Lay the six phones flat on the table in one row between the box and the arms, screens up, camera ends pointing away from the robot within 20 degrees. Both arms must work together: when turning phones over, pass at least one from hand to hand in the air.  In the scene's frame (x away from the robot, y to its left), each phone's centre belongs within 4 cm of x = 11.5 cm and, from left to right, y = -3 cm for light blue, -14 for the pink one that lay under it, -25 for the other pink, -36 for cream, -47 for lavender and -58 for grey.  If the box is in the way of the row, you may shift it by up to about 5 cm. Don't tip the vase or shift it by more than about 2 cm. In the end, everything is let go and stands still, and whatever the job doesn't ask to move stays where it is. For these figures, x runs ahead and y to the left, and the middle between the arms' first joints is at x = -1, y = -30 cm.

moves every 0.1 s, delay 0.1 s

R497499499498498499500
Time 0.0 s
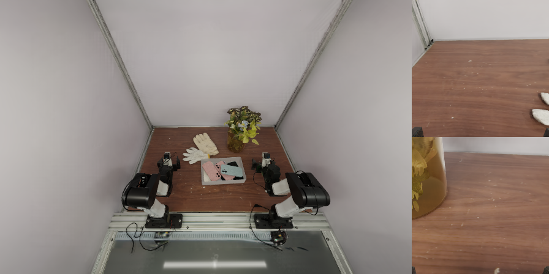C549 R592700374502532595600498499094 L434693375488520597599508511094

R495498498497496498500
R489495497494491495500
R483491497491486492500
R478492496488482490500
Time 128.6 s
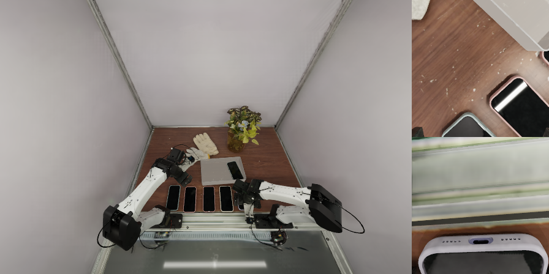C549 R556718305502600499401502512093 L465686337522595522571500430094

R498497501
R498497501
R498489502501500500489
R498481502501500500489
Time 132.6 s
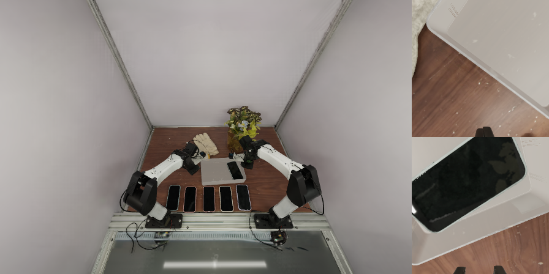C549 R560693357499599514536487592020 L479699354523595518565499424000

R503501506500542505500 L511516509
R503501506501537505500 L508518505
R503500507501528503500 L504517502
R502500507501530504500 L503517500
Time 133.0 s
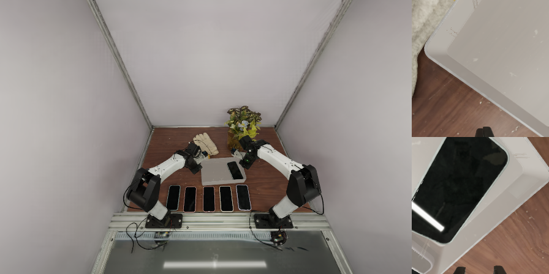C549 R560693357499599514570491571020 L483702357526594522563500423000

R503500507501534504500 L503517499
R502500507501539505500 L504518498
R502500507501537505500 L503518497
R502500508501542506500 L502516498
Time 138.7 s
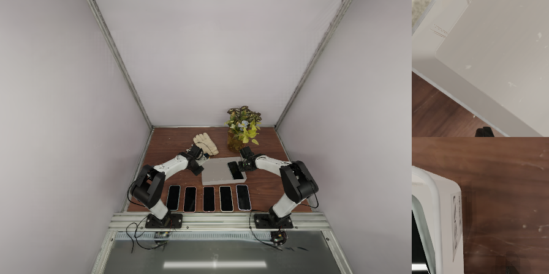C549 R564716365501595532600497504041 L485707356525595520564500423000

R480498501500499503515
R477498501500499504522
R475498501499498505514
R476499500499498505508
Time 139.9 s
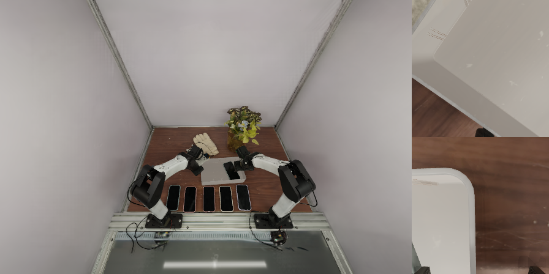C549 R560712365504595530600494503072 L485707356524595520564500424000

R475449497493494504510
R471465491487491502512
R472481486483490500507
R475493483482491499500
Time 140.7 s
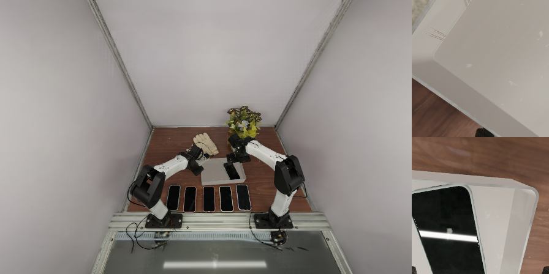C549 R549697365502599512599496515093 L485707356524595520564500423000

R484491492490495502500
R484492493490495501500
R484491494489495501500
R487492493492496502500
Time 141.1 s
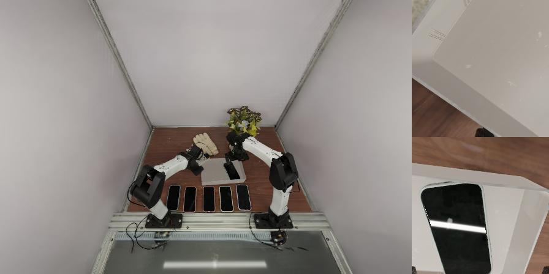C549 R546695366503600504598497519093 L485707356525595520564500423000

R490494492494497502500
R493495491496498503500
R492494494497498503500
R491494496499498503500
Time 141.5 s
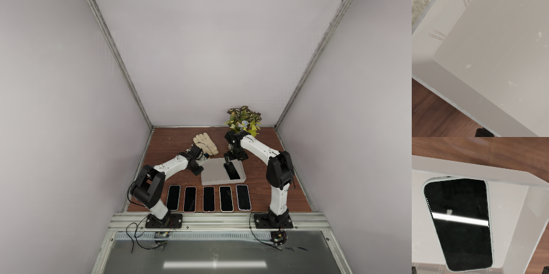C549 R545695365504600500598497520093 L485707356525595520564500423000

R491494497499498503500
R492495498499498503500
R494496499
R497499500
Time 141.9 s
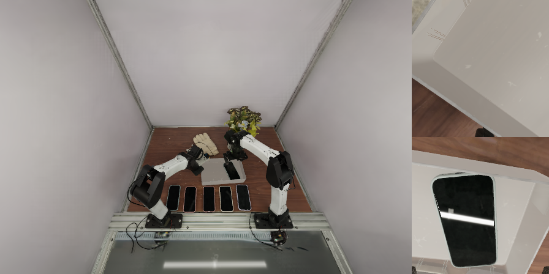C549 R544694364502600499598499522093 L485707356525595520564500423000

hold
hold
hold
hold
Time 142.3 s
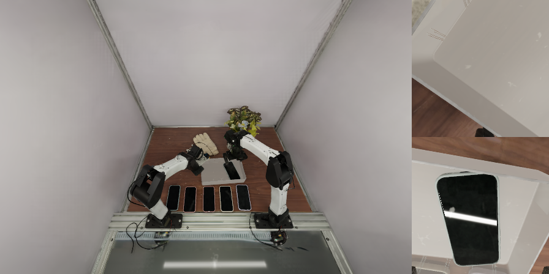C549 R543694364501600498597500522093 L485707356525595520564500423000

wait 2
R495514499501496500500 L498496500
R490528498501492500500 L496492500
R489535496500491500500 L496490500
R492541499501493500500 L492480498
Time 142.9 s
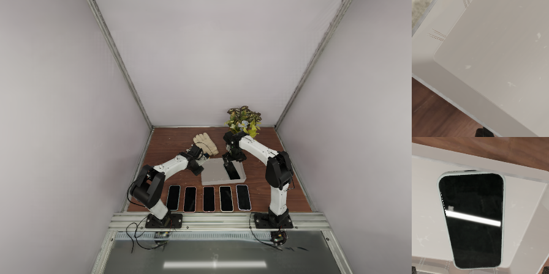C549 R542697362501600497596499526093 L485707356525594521564500423000

R496541504502497501500 L487473498
R498535505 L487473499
R498526506 L486472498
R498518506503500501500 L485477495498501503500
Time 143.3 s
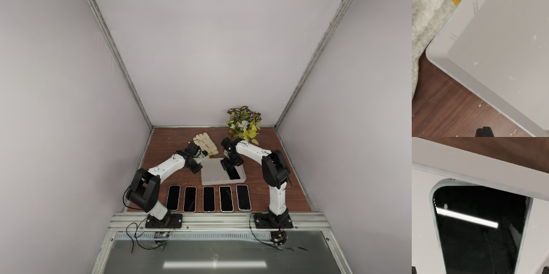C549 R541709361502600496595499531093 L483700357527594523565500424000

R499513505 L484480494497501503500
R500512503 L485481495497501503500
R501512500 L488484495498501503500
R502512499 L489487495498501503500
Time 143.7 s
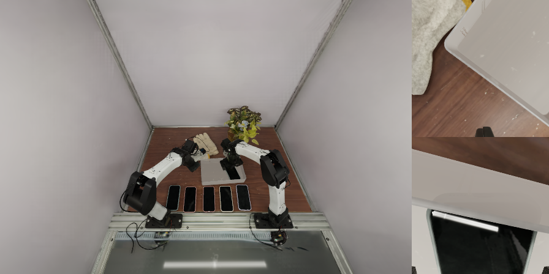C549 R540712363501600498595500531093 L480694357527594522565500424000

R502511499 L490488495498501502500
R502511499 L490488496
R502511499 L491487497
R503511498 L491487497
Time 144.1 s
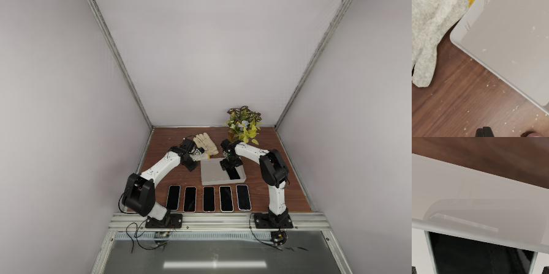C549 R540713363501600498595500531093 L478692356526594522565499424000

R503510498 L493489497
R503508498 L494492498
R502507499 L496494498
R502506498 L496495498
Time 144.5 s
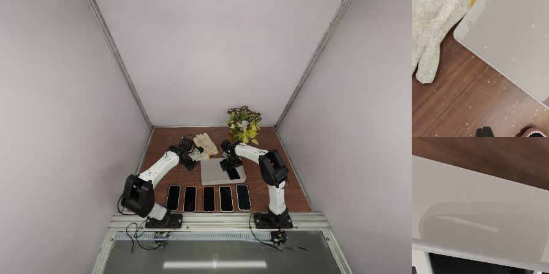C549 R540715363501600498595500531093 L477690356526594521564499424000

R503506498 L496494499
R503506498 L496494499
R502504498 L497495499
R501502500 L497498499
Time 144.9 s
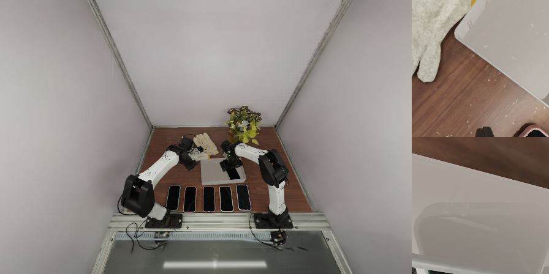C549 R540716362501600498595500531093 L477689356526594521564499423000

L498500498
hold
hold
hold
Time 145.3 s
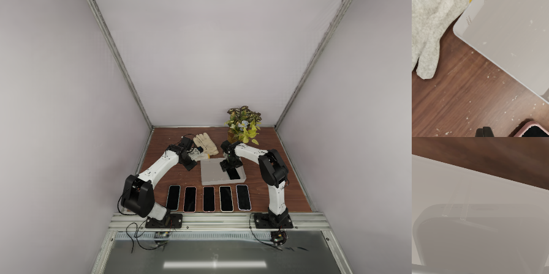C549 R540716362501600498595500531093 L476689355525595520564499423000

hold
hold
R501501500500500500464 L496499496
R501501500500500500464 L493498491501498501500
R501494499500500500479 L485497479500497501500
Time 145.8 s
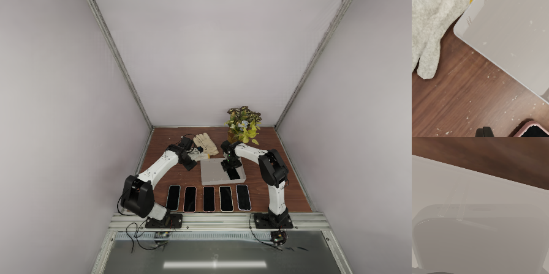C549 R540716362501600498595499531077 L476687355526594521564500423000

R501488498499500501482 L477501466498495501500
R501486498500500501482 L478507466496495502500
R500472499500500501482 L478510465495495502500
R500457499 L479512465495495502500
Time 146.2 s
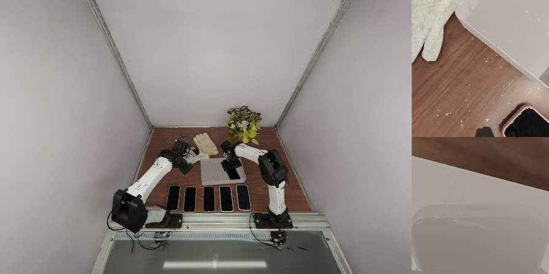C549 R540716362502600498595499531075 L471683348526593525566502425000

R500451499 L479514467494494502500
R501444499 L483512472494495502500
R503439497 L487512479495495501500
R503439496 L490514483494496502500
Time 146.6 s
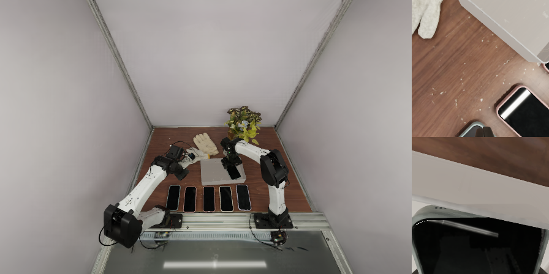C549 R540708363503600496595499531075 L466683340525593526568502427000

R513442489502505502490 L492515486494496502500
R523448480502509502490 L495513491495497501500
R522460480501524501490 L496513493495497501500
R516471486501539501490 L497512494495497501500
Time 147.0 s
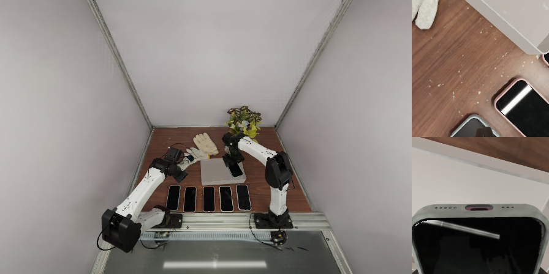C549 R542696361502600498596499528075 L464684338524593526569502427000

R508482493501555501490 L498511495496498501500
R504487496501566501490 L498511495496498501500
R504487496502567501490 L498510496496498501500
R503487497502566501490 L499507498497499501500
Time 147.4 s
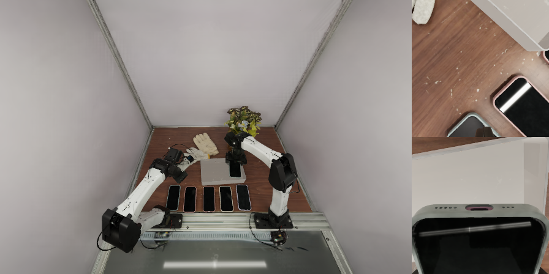C549 R544693359502600497598497481075 L464685337524594524570501428000

R515488488502552501490 L499504499
R527489480502540502490 L499503499
R537488474502530502490
R538484476505525503490
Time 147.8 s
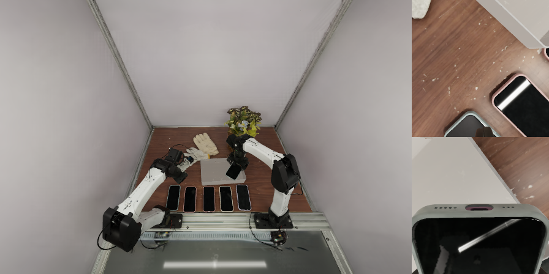C549 R550695354504600494578493438075 L464686336523595523570500429000

R534484479506522503490
R533489478506520503490
R522490486505515503490
R523491486505514503490
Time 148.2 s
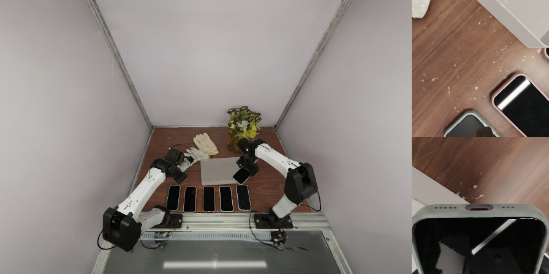C549 R562694346503600494564494423075 L463687336523595522570500429000

R525491485505515503490
R533493478504517502490
R524491484504513502490
R523492484504513502490
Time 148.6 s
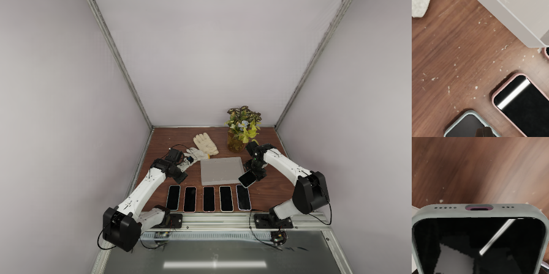C549 R571695340502600495552495415075 L463687336523595522570500429000

R526494482503514501490
R533496475503516501490
R525493482503513501490
R525494481503512501490
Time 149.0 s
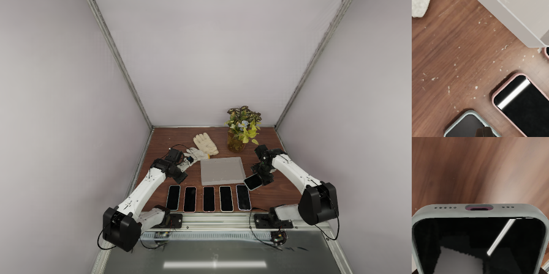C549 R580695334501600496539496408075 L463687336523595522570500429000

R527496479502512501490
R533499474502514500490
R531507475502513500490
R527516477502510500490
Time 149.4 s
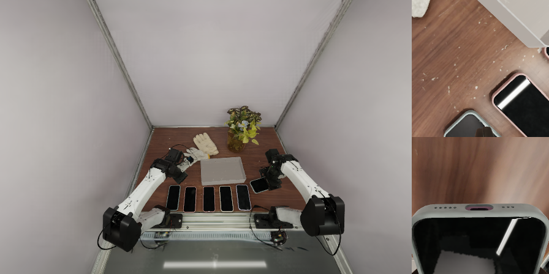C549 R589696327500600497525497403075 L463687336523595522570500429000

R517514485502506500490
R509518496503502500490
R504520506506499500490
R502524507505499500490
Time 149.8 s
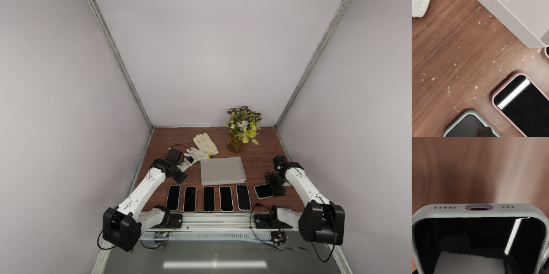C549 R595704321499600494516495402075 L463687336523595522570500429000

R502517507505500499490
R502513510505500499490
R502510510506500499490
R502511508505501500490
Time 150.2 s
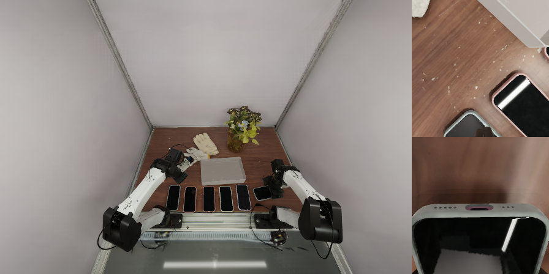C549 R595711320499600495518495402075 L463687336523595522570500429000

R502509506504501500490
R501507506504500500490
R501506506503500500490
R501503506503500500490
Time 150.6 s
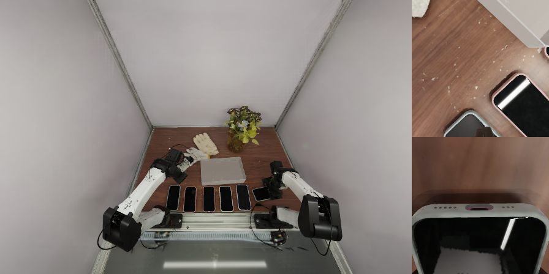C549 R595715321499600496518496402075 L463687336523595522570500429000

R501503505503500500490
R501503505503500500490
R501503504
R501501504
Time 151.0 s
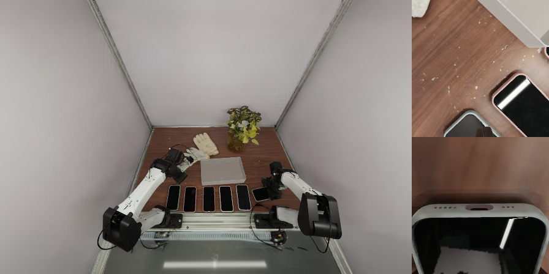C549 R595717321499600497518497402075 L463687336523595522570500429000

R501499504
R501499503
R501499502
R501499502
R501499502
R501499502
R501499502
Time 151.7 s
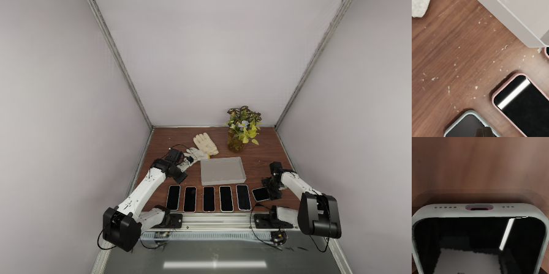C549 R595717321499600497518497402075 L463687336523595522570500429000

R501499502
R501499502
R501499502
R501499502
R500499502
R500499502
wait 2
R500499498
R500499497
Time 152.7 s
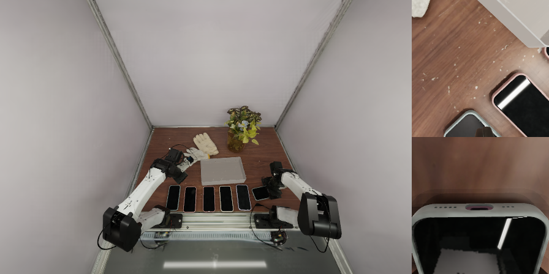C549 R595717323499600500518500402075 L463687336523595522570500429000

R500499497
R500499497
R499499497
R499500498
R500500499
hold
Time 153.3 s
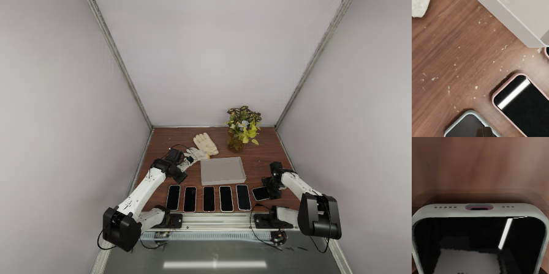C549 R595717322499600499517499402075 L463687336523595522570500429000

hold
R500499500500500500520
R500499501500500500520
R500500501500500500517
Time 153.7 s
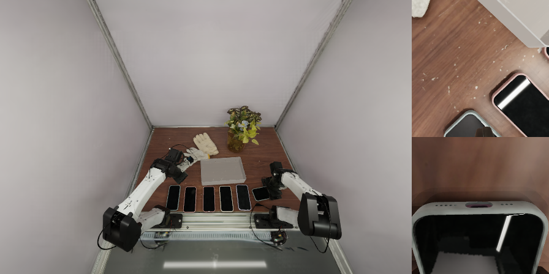C549 R595717322499600498517498402086 L463687336523595522570500429000

hold
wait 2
R497489501
R494479500
R488473498
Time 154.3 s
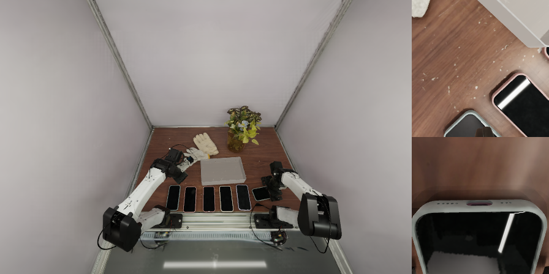C549 R595716322499600499517499401094 L463687336523595522570500429000

R482473493
R486484489497485500500
R493493488496470500500
R498499491497452499500
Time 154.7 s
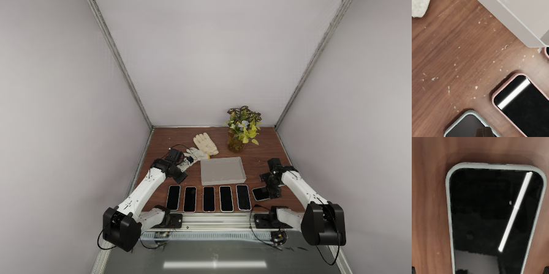C549 R591708323499600501524501403094 L463687336523595522570500429000

R499500494498438499500
R499500497499429500500
R499500498500425500500
R499500498500422500500
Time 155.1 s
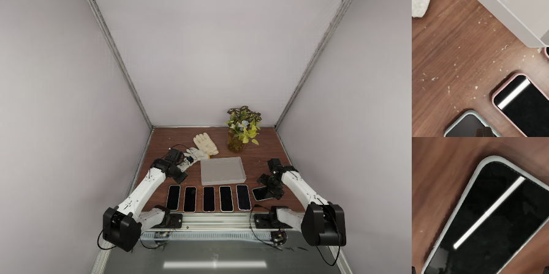C549 R590708322499600499570500429094 L463687336523595522570500429000

R499501499500421500500
R499501499500421500500
R499501499500421500500
R498501499500421500500
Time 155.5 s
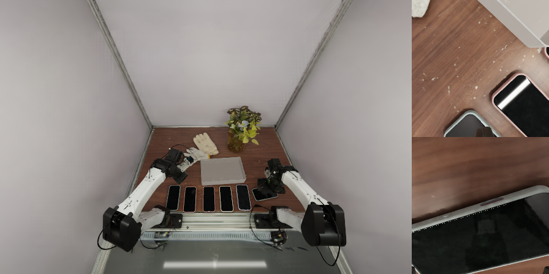C549 R591708322500600499600500493094 L463687336523595522570500429000

R498501499500420501500
R498501499500420501500
R497501499500420501500
R497501499500420501500
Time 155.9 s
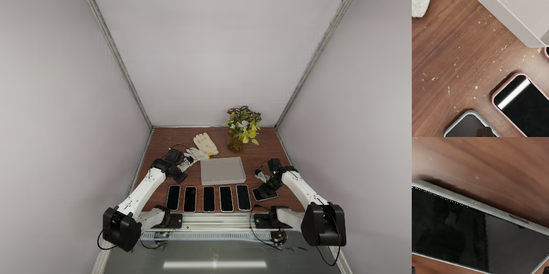C549 R591708321501600499578500562094 L463687336523595522570500429000

R497501499499420501500
R497501499499425502500
R497501499499431502500
R496505499500451502500
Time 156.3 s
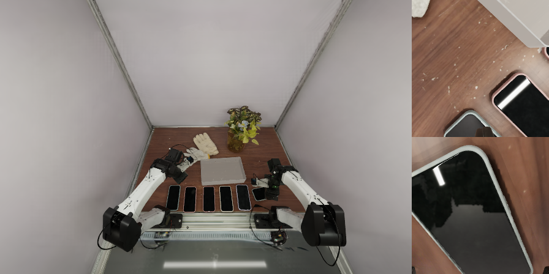C549 R591708321502600499518501598094 L463687336523595522570500429000

R496510499500469502500
R497515499500484502500
R496519497499491502500
R496519497498495502500
